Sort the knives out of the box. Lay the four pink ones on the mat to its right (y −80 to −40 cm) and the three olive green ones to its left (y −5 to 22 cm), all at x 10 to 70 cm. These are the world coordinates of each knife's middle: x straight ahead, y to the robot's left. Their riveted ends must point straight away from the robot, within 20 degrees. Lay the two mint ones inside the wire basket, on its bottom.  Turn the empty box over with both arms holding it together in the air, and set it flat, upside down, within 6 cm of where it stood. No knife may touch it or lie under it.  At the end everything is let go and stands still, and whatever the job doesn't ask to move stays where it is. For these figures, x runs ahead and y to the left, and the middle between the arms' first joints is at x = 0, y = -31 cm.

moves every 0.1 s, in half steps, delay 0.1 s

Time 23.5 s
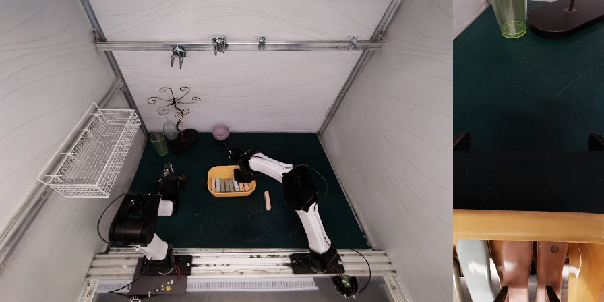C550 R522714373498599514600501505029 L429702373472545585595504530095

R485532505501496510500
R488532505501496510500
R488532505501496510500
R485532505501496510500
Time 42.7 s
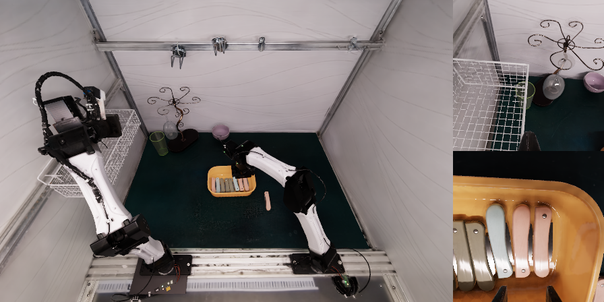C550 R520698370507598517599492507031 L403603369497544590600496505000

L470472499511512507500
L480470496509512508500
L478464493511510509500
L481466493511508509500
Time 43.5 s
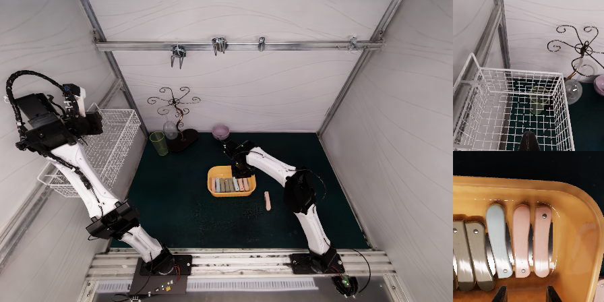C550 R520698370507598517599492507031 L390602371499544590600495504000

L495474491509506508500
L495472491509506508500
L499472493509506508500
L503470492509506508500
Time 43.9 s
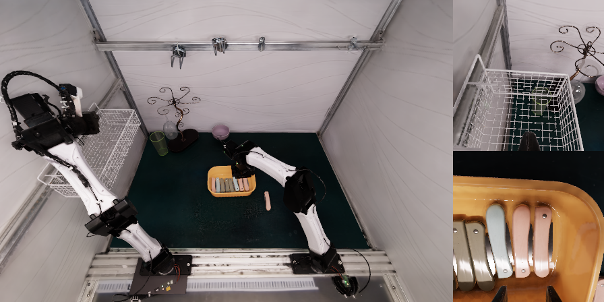C550 R520698370507598517599492507031 L387602372499543590600495503000

L508472491508506506500
L511472488509506508500
L510472487509506508500
L510474487508504506500
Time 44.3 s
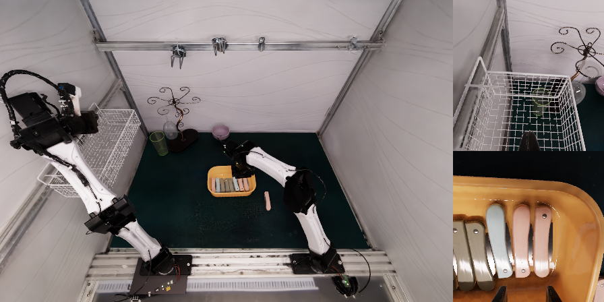C550 R520698370507598517599492507031 L386603372500543590600495502000

L510468487511504509500
L512470490509502508500
L512472490508502509500
L508480494505500506500
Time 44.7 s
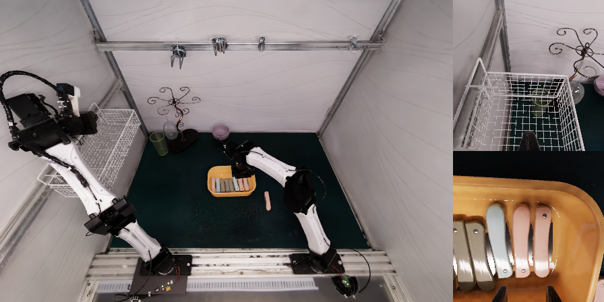C550 R520698370507598517599492507031 L387601371501541591600496500000

L500494500
L494504505
L494506505
L494506505
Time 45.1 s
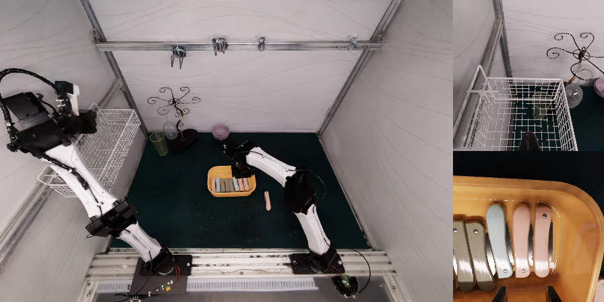C550 R520698370507598517599492507031 L388598370500539592600499500000

L495506504
L495506504
L495506504
L495506504
L495508504
L495508504
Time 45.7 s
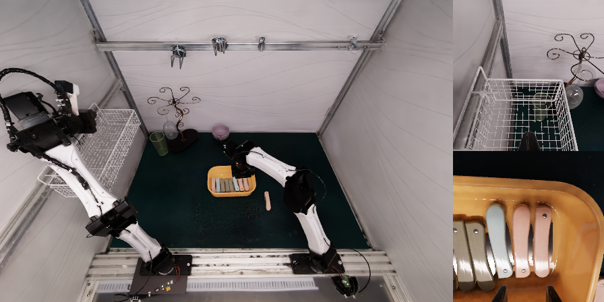C550 R520698370507598517599492507031 L388598370500539592600499500000

L498506501
hold
hold
hold
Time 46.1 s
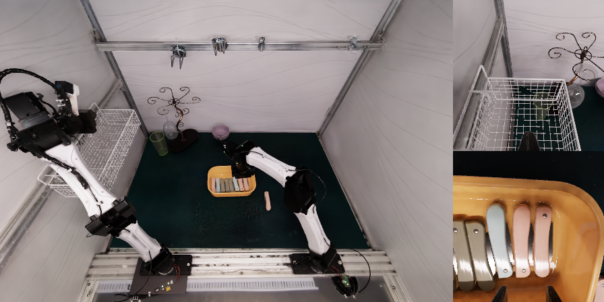C550 R520698370507598517599492507031 L387599371500539592600499500000

hold
R496526514499498517500
R492548528498496531500
R494546526498496528500
R489528528505496525500 L502496499
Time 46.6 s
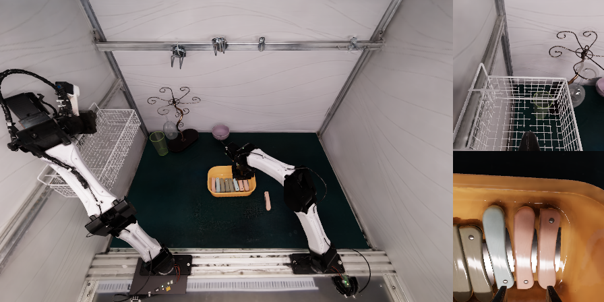C550 R520704371503599514600496507031 L387599371500540592600498501000

R477514522511496519500 L502496499
R479520510509494513500 L502496499
R484518506508496509500 L503496497
R485508507506496508500 L502496499
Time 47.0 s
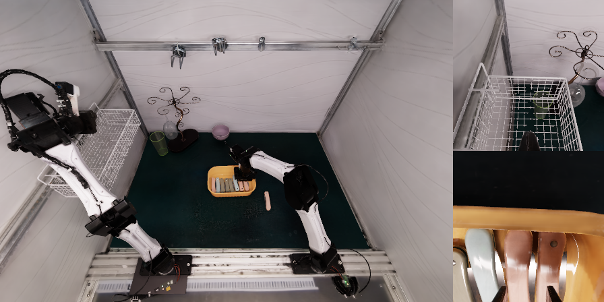C550 R521712373496599512600503506031 L387600371500540592600498501000

R488506508507496505500 L502496499
R491508505505496503500 L503496497
R494514500 L503496497
R496516498 L502496499
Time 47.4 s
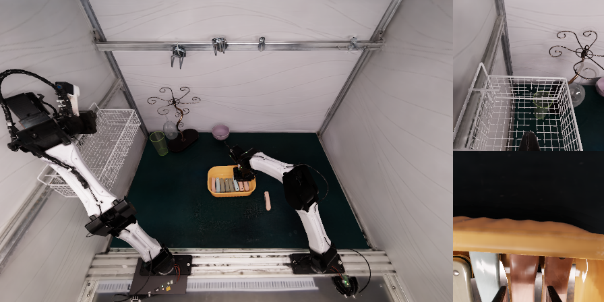C550 R520714374494599515600506506031 L387600371500540592600498501000

R497518497 L502494499
R497524497 L502496499
R497524497 L502496499
R497522497 L502496499
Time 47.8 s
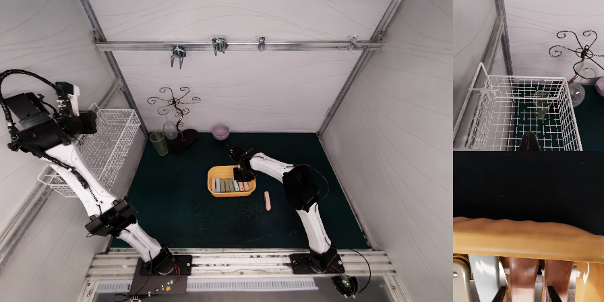C550 R520714374493599515600506506031 L387600371500540592600498501000

R497522497 L502496499
R497522497
R497522497
R497524497
R497522497
R497522497
R497522497
R497522497
R497522497
R497522497
R497522497
R495522497500496500496
R492518497
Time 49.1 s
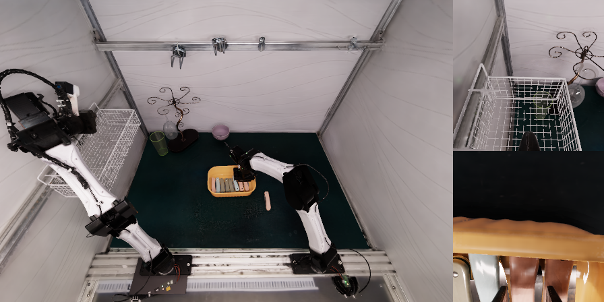C550 R520714375493599515600506506031 L387599371500540592600499501000

R489520496500496500495
R488522495
R488524495
R489526493
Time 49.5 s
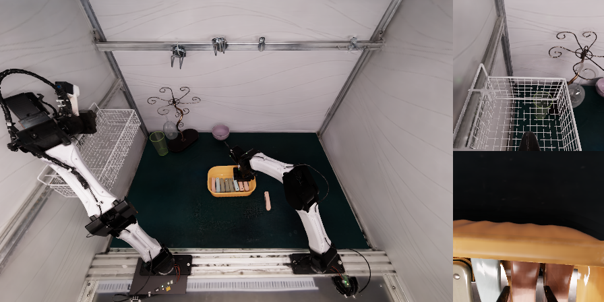C550 R520714375493598516600506506026 L387599371500540592600499501000

R491528492497498500495
R495522491497498500495
R494522492497498500495
R494522492
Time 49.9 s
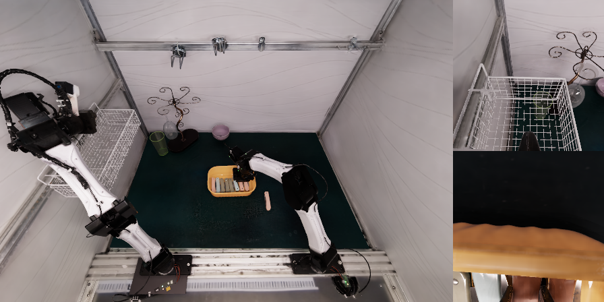C550 R520715375493598517600506507021 L387599371500540592600499501000

R495524491497498500495
R495524491497498500495
R495524491497498500506
R496524493
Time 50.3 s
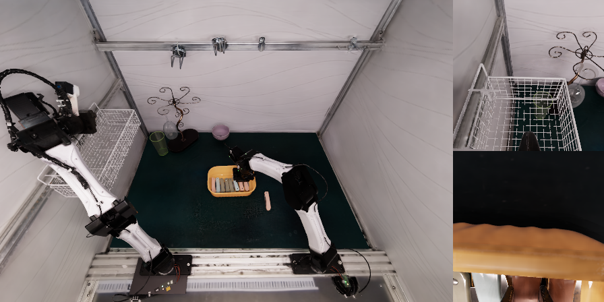C550 R520715375493598517600506507021 L387599371500540592600499501000

R496522493
R496522493
R496522493
R496522493
R496522493
R496522493
R496522493
R496522493
R496522493
R496522493
R496522493
R496522493
R496522493
R498520494 L530500495500502500538
R498516494 L559500489500502500538
R499512496 L582500485500500500522
R499512496 L563490488
R499500496 L553492491504494505500
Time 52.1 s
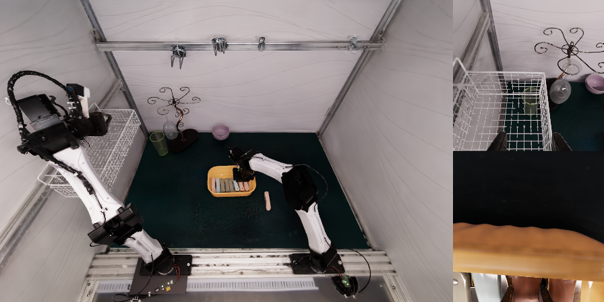C550 R520715375493598517600506507020 L398599368503540591600497497038

R497490497 L547504497500492500500
R497480497 L555520500495492497500
R497478497 L541514502496492498500
R499452496 L543512498497490500500
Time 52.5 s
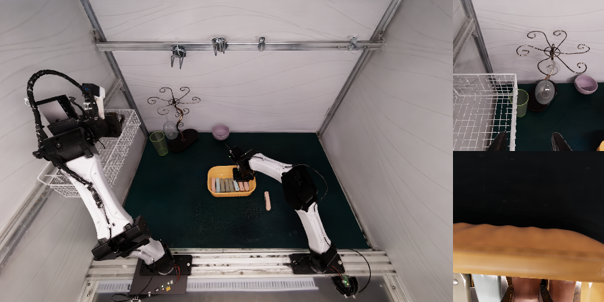C550 R520715375494598516600505507020 L411597366504539592600499496038

R499428496 L547516497496488501500
R499406498 L558524497494488500500
R500416500 L541518499496490501500
R503412495 L533528501493486501500
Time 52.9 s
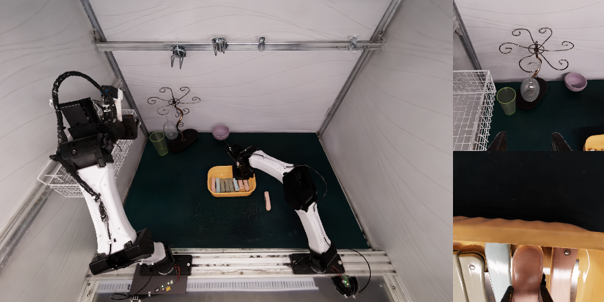C550 R519711375493599515600506507020 L422598364505540592600499495038

R508406491 L533540508489484499500
R506392492 L549556511484486500500
R506408492 L532546510487486500500
R520428465499490496500 L522550510486482502500
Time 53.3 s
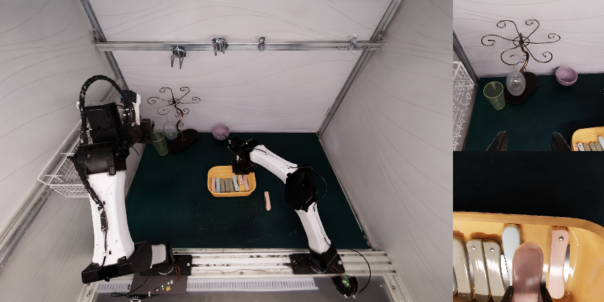C550 R517698377492598516599507507020 L435602363507544590600499493038

R534446435494480490500 L520558512483482501500
R541440415492474488500 L533574514480482501500
R531426434499476496500 L523564512483486501500
R528422437503474497500 L519566513481482503500
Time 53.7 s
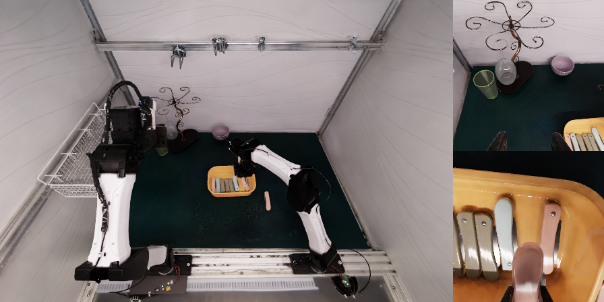C550 R521696369496599510599502514020 L444610363505551586600498495038

R531432434503472497500 L522564513481482503500
R537444421499470496500 L533578514479484503500
R529450438500474497500 L524572513479486503500
R529452438500474497500 L521578516477484504500
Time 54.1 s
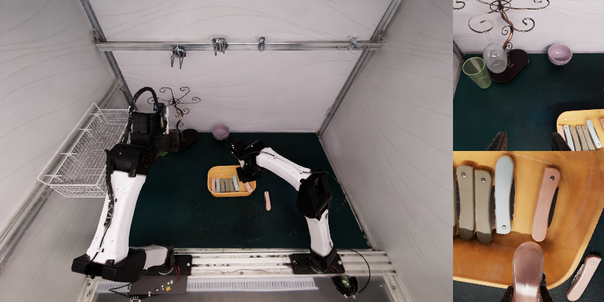C550 R525692359498600507597500526020 L451617363503557582600498497038

R532456436500472497500 L527582516477484504500
R537462421499468496500 L537596513473484505500
R529458438500474497500 L529584512475486505500
R527462440500474500500 L524582513475484505500
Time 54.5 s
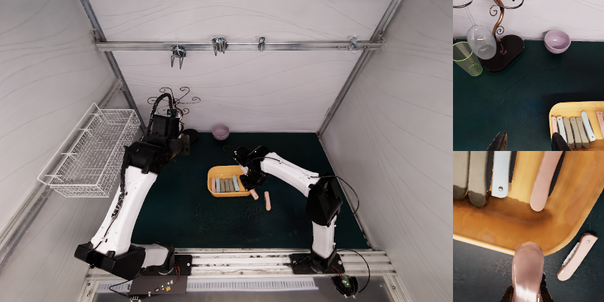C550 R528691350500600504593498536020 L457625364502562578600497499038

R530470437499472498500 L528586511474484506500
R539478422497470497500 L536596509472486508500
R527474440500474500500 L529588507474488509500
R526478441498474501500 L525590505474488509500
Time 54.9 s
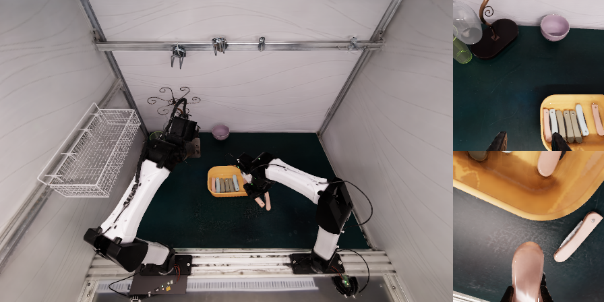C550 R533691339503600500587497549020 L466635365501570572600496502038

R527488440498472501500 L528588505474486509500
R534498426497470500500 L537596503471486509500
R524492442498474501500 L528586502475488511500
R521496448500476503500 L525586502474488512500
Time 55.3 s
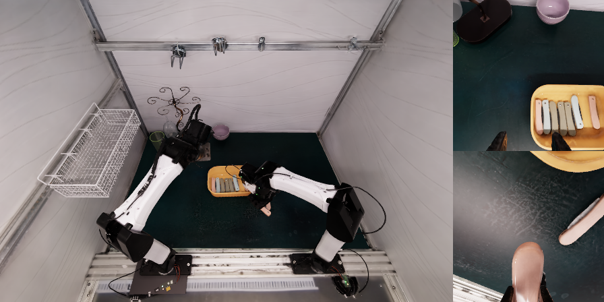C550 R538694329507600497580496560020 L474645366500577564600496505038

R520506449498476504500 L527584501475488511500
R529518436497472503500 L535594501474488512500
R521508451498478504500 L527578501476490512500
R518506453500478506500 L527574501478488511500
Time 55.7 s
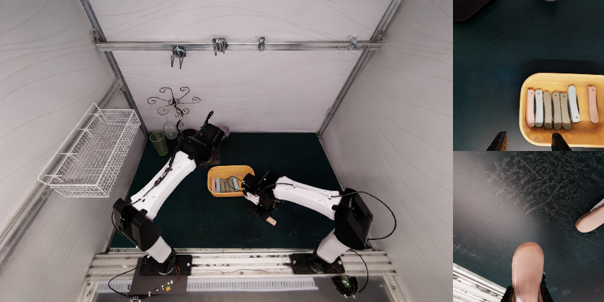C550 R541698321509599495573497568020 L480654367499582557600497507038

R515510453498476507500 L530570501479488510500
R523520438497472505500 L539578503477488510500
R518512450497478505500 L530572498478492511500
R508498475498456510500 L529576497478492511500
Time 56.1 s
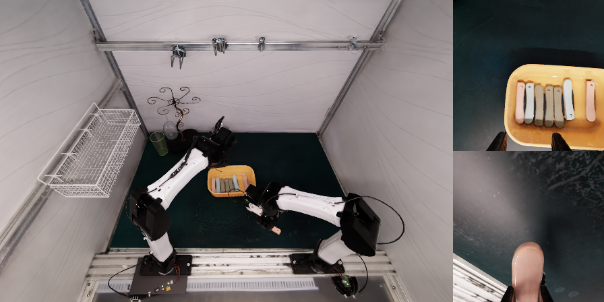C550 R545704311511599492564499577020 L489664368496587549599499511038

R496484495498434513500 L530576495478492511500
R496480501496412514500 L541582496475492511500
R500480497496426511500 L533574495478494511500
R502480496496418511500 L529580491475494511500
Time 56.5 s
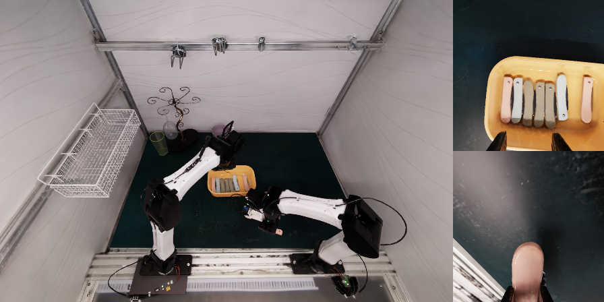C550 R545705309510599492540503592020 L496673369495591542599500513038

R502480496496412511500 L531580490477492510500
R502480496495404512500 L538582492477492510500
R503480497495418510500 L531578490478494511500
R505480496495426510500 L522574486479496513500
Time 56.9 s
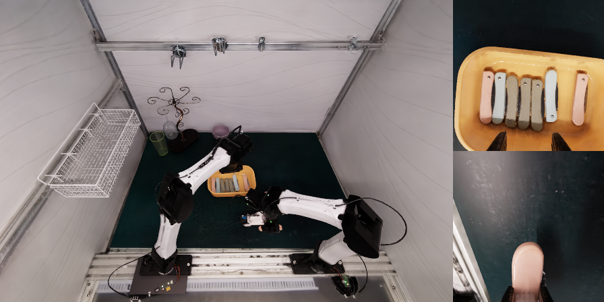C550 R545705309510599492501508600020 L504682370494593535599501515038

R505480496497434508500 L512564487482496513500
R505480496497440508500 L511556488482496513500
R505480496498448507500 L508556488483496514500
R505480496498456507500 L504554486483496514500
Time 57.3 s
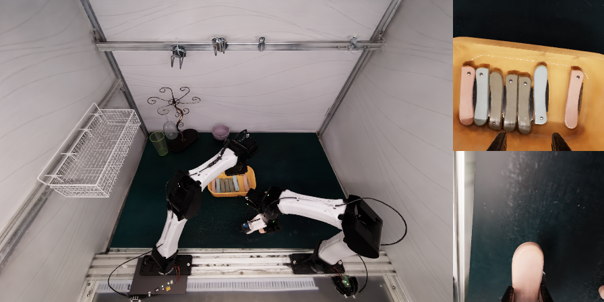C550 R545705309510599492471510595020 L509688371494595531599501516038

R505480496500464506500 L496550483483496514500
R506480495500468506500 L493546482486498515500
R506480495500472506500 L494544484486498515500
R506480495498474504500 L494546484486498515500
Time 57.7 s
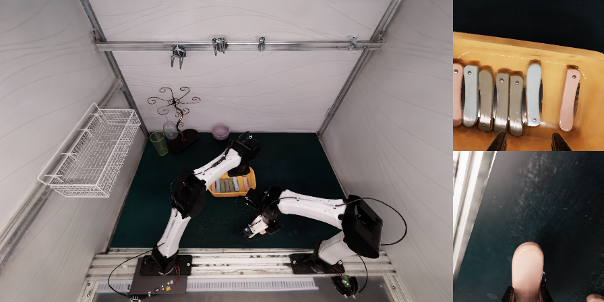C550 R545705309509599493457511590020 L512691371494596529599501517038

R506480495498474504500 L495548485486498515500
R508480494500480503500 L490544485486498515500
R506480495495438507500 L486538483486498515500
R508480494492396509500 L483534483489500515500
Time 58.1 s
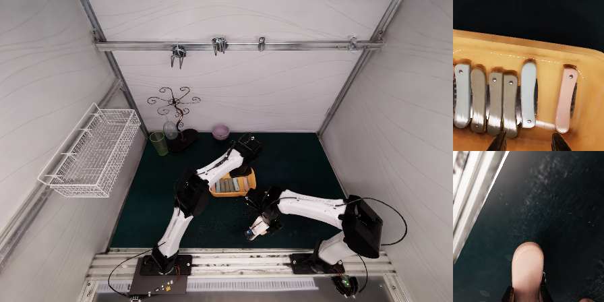C550 R545705309509599493445511583020 L514693371494596527598501518038

R508480494489360512500 L481532484489500515500
R506480495489342515500 L481532484489500515500
R506480495491380511500 L481532484489500515500
R508480494495424507500 L483530486490500513500
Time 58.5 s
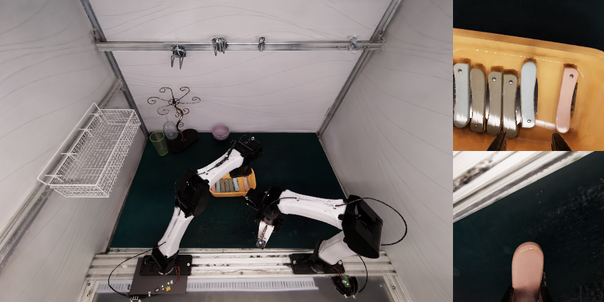C550 R545705309509599493412511545020 L514693371494596526598502518038

R508480494498460504500 L487520490493500511500
R508480494500480503500 L490508495498500507500
R508480494500488503500 L493500498
R508480494500492503500 L496498501
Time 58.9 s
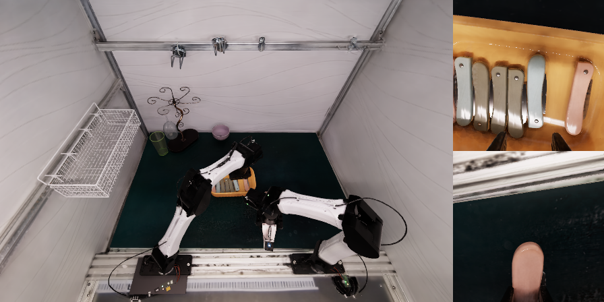C550 R545705310509599493402510516020 L512697369489597522598507517038

R509482492 L497498503
R509488492
R509494492
R506498495
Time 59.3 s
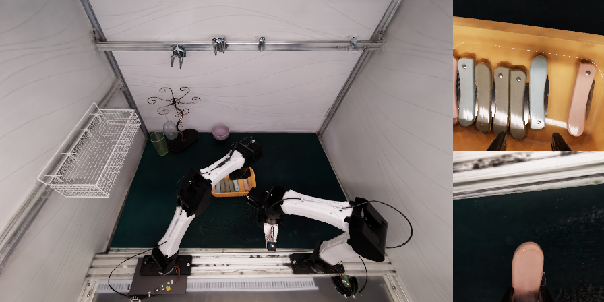C550 R546703309507600494401508513020 L512697369488597523598508517038

hold
hold
hold
hold
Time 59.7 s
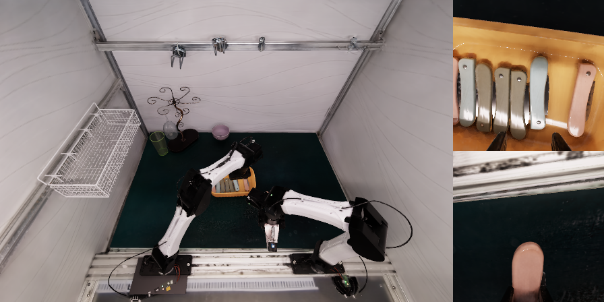C550 R546703309508599493401509513020 L512697369488597523598508517038

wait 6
R497530503 L505520503
R497560503 L511540507
R498578501 L512552508
R498576501 L512574508
R492564506 L509592508
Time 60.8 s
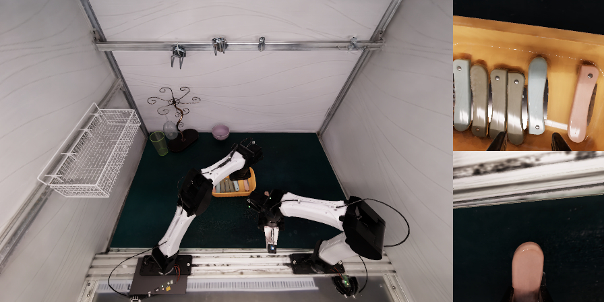C550 R547708308509599493401510513020 L512699369488597523598508517038

R489544509 L507578505
R492530506501502502517 L509562508
R495520504500502500517 L512546511
R498486501500502500512 L511540509
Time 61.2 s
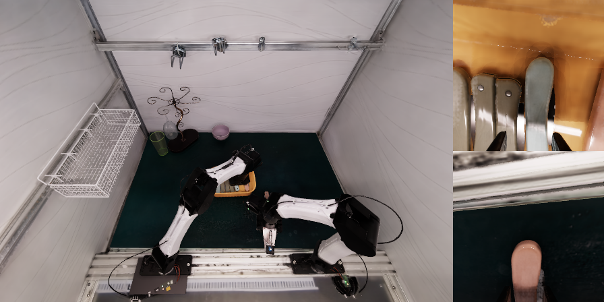C550 R546714309507600494401508513031 L512712369486597521598510517038

R502456499 L508542506
R502444499 L504538505
R502456499 L504530502
R509482495498500494500 L504530502
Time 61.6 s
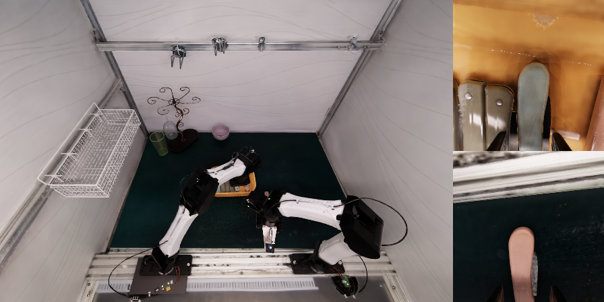C550 R545709310505600495401506513037 L513714369487596523598509517038

R513500491495500491500 L504530502
R510504494496502493500 L504530502
R506504498 L504530502496498498495
R504504499 L504530502496498498495
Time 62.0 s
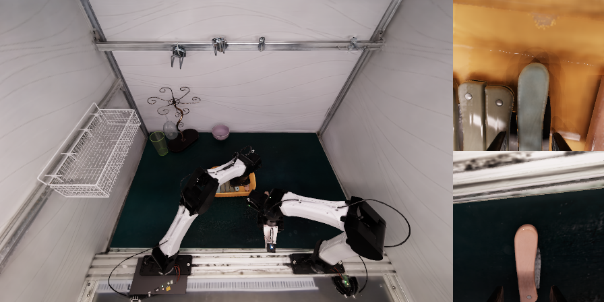C550 R546707309507600494401507513037 L513714369487596523598509517037

R503504500 L506530500497498497492
L509530498497500497495
L509530498497500497494
L507530496495500497500
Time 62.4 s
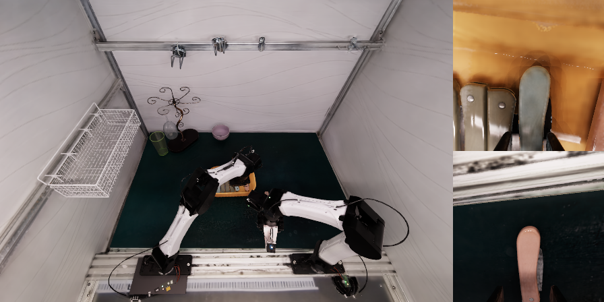C550 R546708309508599493401509514037 L512714370486596525598510518029

L506530495495500497492
L505530493493500498492
L495516488491500502492
L491516484490500503492
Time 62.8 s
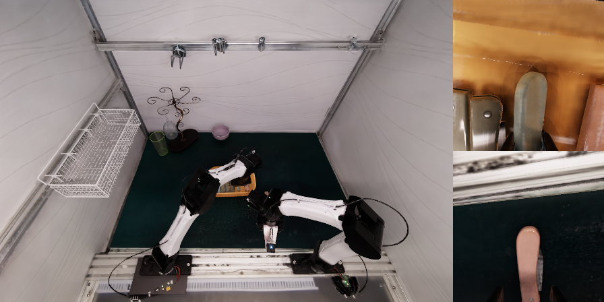C550 R546708309508599493401509514037 L515716371489596526598506518022

L490512485491500505495
L490506485491500505495
L490486485491500505506
L491466487491500505500
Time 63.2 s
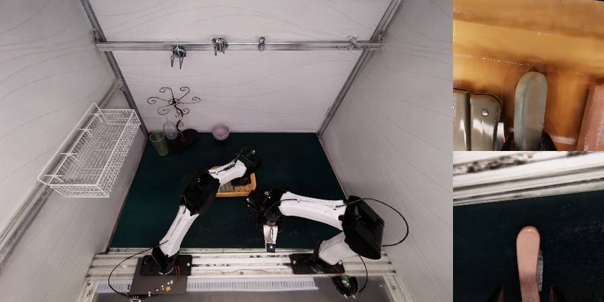C550 R546708309508599493401509514037 L515716371489596526598506518021

L492436488493500504500
L492410488494500502500
L492396491496500501506
L492410494
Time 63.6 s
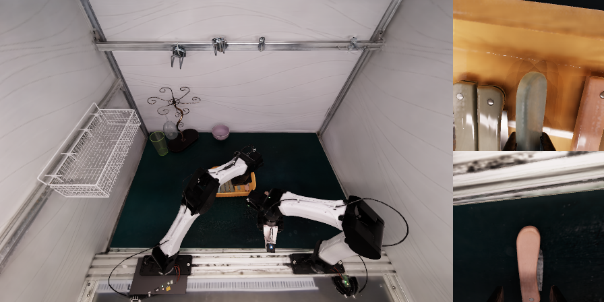C550 R546708309508599493401509514037 L515712370488597523598508518019

L491416492
L487424490
L489420493
L493422498
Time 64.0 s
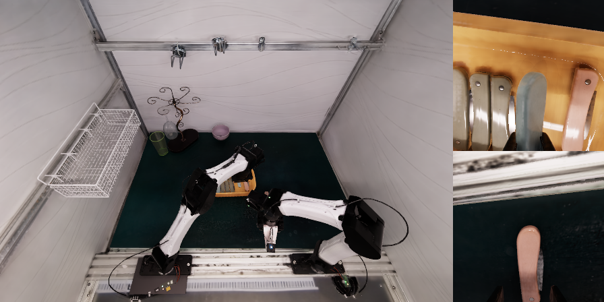C550 R546708309508599493401509514037 L515706370488597522598509517019

L492430497
L490438495
L489444493
L490448495
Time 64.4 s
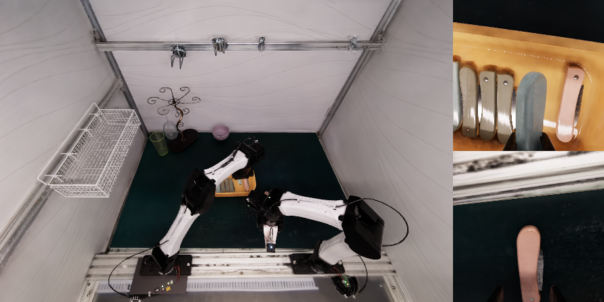C550 R546708309508599493401509514037 L515699370489597522598508518019

L490450495
L492452497
L490458495
L492462497
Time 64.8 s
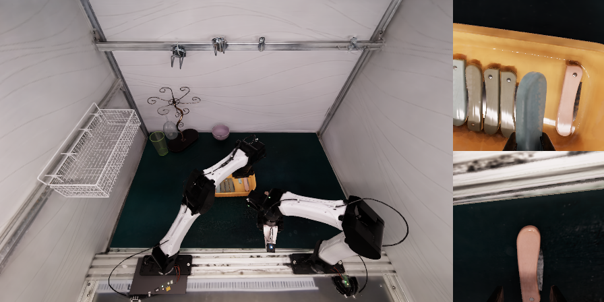C550 R546708309508599493401509514037 L515696370488597522598508517019

L492464497
L493464498
L494464500
L494468500
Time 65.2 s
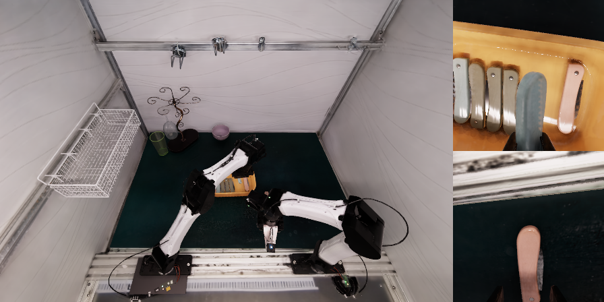C550 R546708309508599493401509514037 L515695370488597521598509517019

L494476500
L494482500
L496482501
L498484504
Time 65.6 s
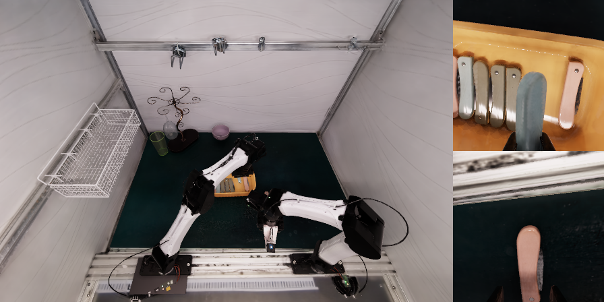C550 R546708309508599493401509514037 L514694369487597521598509517019

L498486504
L498486504
L500488503
L500488503
L500490503
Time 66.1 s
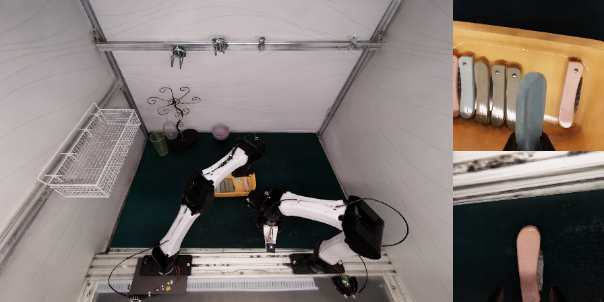C550 R546708309508599493401509514037 L514693369488597521598509517019

L500496503
hold
L500504503
L498504501
L498504501
L498504501
L497504500
L497504500
hold
L499504498
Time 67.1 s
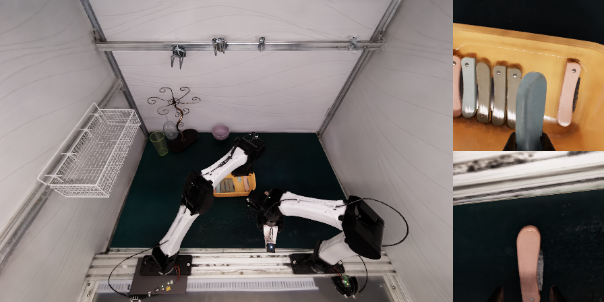C550 R546708309508599493401509514037 L514691370488597522598508518019

L476462497506502500500
L454420495514504501500
L428384493523506499500
L418360496530508498500
L410366496533510498500
